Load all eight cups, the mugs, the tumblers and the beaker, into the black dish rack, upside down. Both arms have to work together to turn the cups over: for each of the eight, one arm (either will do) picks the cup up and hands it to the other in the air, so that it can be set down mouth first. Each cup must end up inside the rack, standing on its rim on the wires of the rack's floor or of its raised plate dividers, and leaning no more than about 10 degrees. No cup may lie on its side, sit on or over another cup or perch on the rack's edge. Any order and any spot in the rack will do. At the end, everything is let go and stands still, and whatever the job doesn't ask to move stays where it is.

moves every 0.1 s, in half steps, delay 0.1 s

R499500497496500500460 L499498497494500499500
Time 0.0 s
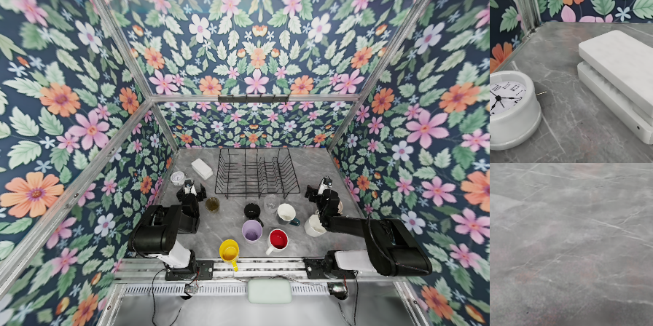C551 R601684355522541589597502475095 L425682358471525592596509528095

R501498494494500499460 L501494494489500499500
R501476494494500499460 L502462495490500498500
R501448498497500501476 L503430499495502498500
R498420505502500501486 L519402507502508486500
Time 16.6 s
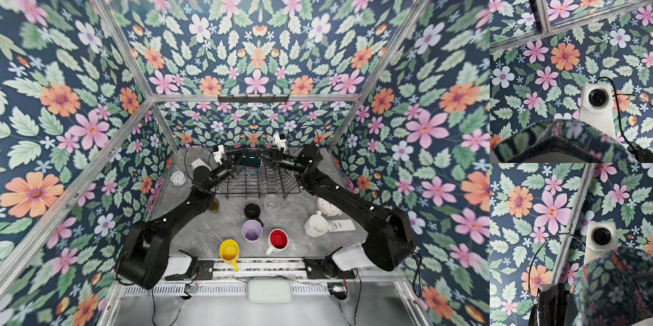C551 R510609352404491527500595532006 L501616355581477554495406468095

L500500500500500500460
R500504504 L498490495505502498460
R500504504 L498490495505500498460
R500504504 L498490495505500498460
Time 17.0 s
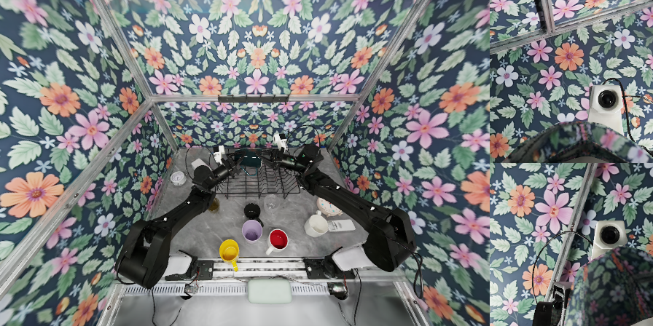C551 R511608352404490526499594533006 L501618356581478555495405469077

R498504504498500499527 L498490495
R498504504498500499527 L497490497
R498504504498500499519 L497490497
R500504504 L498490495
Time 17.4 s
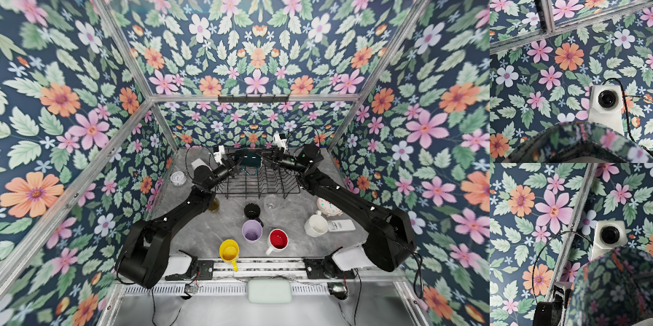C551 R511608352404490526499594533032 L501618356581478555495405469077

R498504504 L500490496
R498504504 L499492497
R528504497498498499500 L499494497
R557504491498496499500 L499496497
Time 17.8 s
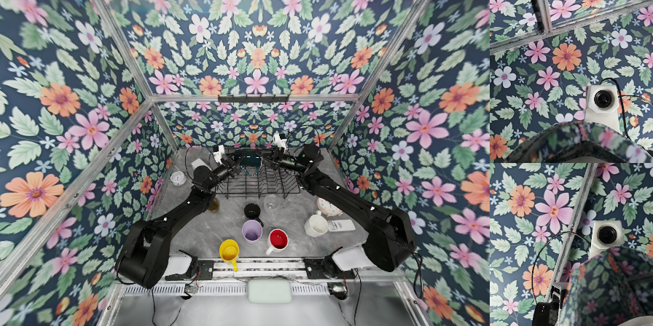C551 R511608352404490526499595533032 L501617355581477555495405468077

R576510488497498497500 L503514512498498510490
R581518486496498494500 L508532526496494523490
R551542470493500481500 L513550543492492536490
R526570461487502470500 L517560558490490546490
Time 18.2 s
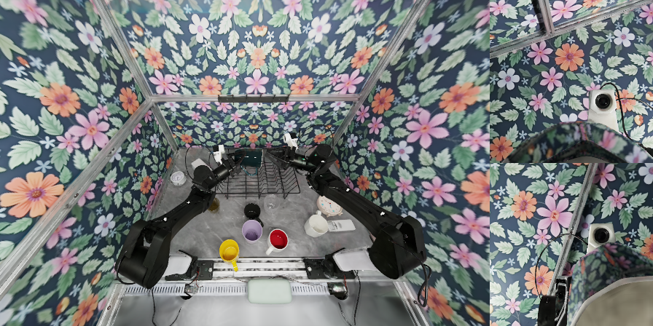C551 R522607352405491529501594533032 L501618356581479555499406466077

R502590452483504459500 L517566565490488550490
R488602450482504452500 L515570564489488552490
R477612450480506447500 L511574562488488554490
R477614450478508442500 L510574560488488556490
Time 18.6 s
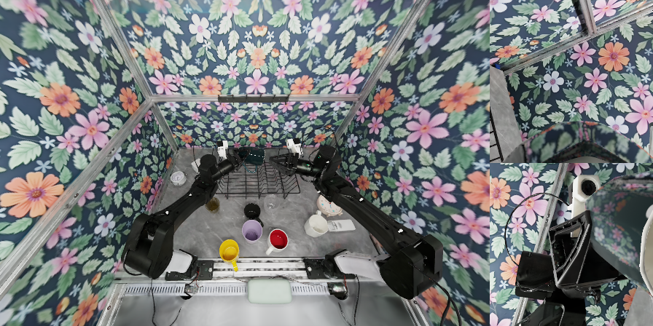C551 R522615343405509530518594530032 L504625367580500560524409468077

R481604450482508439500 L508570554488490556490
R488588448486506439500 L509568548488490556490
R495580447489504438500 L506566545488492554490
R501580445489502438500 L503566541488494554490
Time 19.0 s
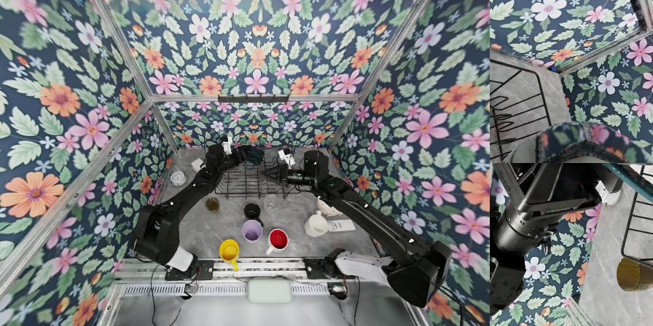C551 R517626335411535530542588523032 L505632376573520565548417472077

R503578444489502438500 L500566539488494556490
R508580444489502438500 L499562537488496556490
R511580448489500438510 L498560534488496556490
R512584450488500435510 L495560531488496556490
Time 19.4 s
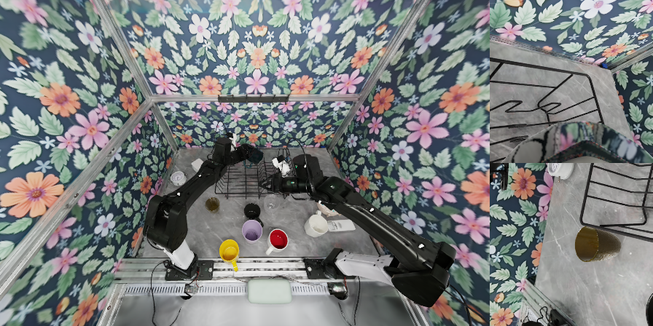C551 R515631327421554529560576523034 L505639384564537567566429476077

R515584452486500434505 L492560527488496556490
R519582449486500434500 L490560526486496555490
R523578449488500435500 L487560523486498555490
R526574448490500436500 L486560522486498555490
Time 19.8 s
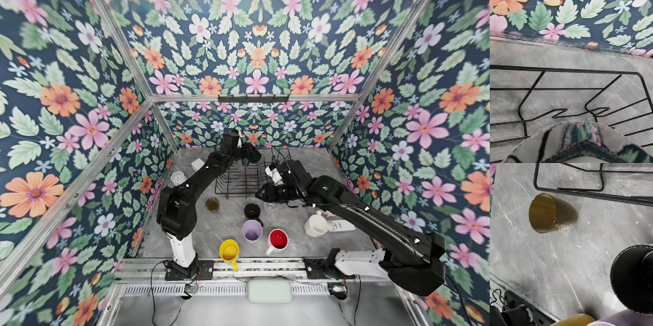C551 R513638319437574525578559522041 L506645391551552568582447479077

R528574449490500436500 L485562519486498555490
R530572448491500434500 L485562518486496555490
R532572449491500434500 L484566515485496557490
R534570450491500434500 L483568514487496558490
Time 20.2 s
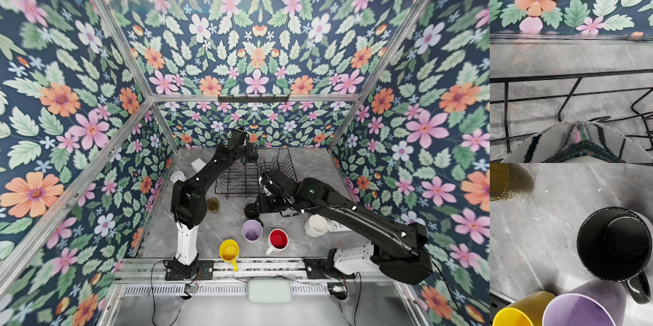C551 R512646310460589522590535525041 L506652399534565568594471481077

R536568455493502439500 L486570511487496553490
R535560461494502447500 L487568505488496545490
R535552467495504454500 L488560501489496539490
R533542476496504461500 L486548496489496530490
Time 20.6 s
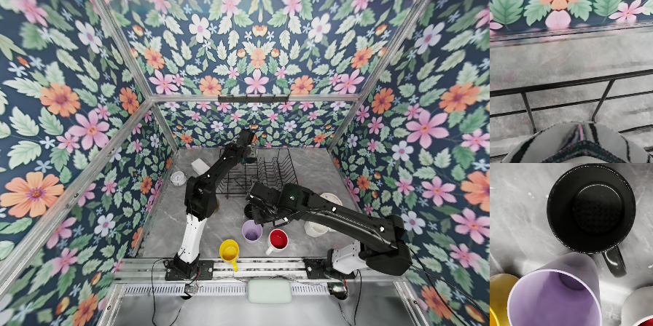C551 R512652304477595520595517526041 L507660403521570568598488482077

R530540483495504467500 L487536494490498522490
R531538486495502473500 L487530490491498516490
R527538488496502476500 L489528486492498514490
R526538487495500478500 L491532487491498511490
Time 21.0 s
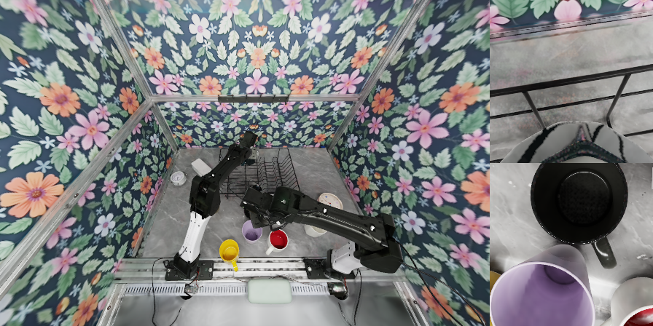C551 R513655302484597520596510526041 L507664404516572568598495482077

R525544485495500478500 L494536489491498511490
R525548485494500475500 L496542489489498510490
R525548485494500475500 L496542489489498510490
R523542488495500478500 L496534489491498509490
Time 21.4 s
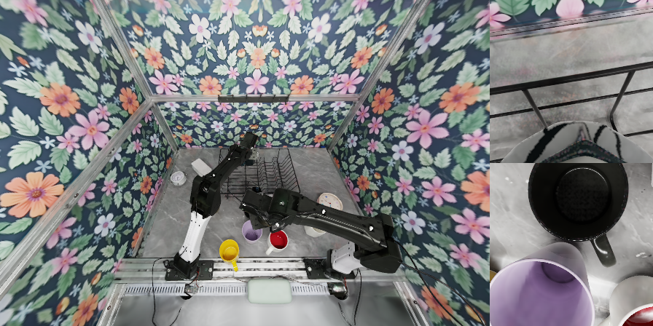C551 R512657301486597519596508527041 L507667404514573567598497482077

R527538490494500480500 L494522489492498507490
R526534492496500480500 L492512488495498506490
R526532492496500480500 L492512488495498506490
R526532492496500480500 L492512488493498506490
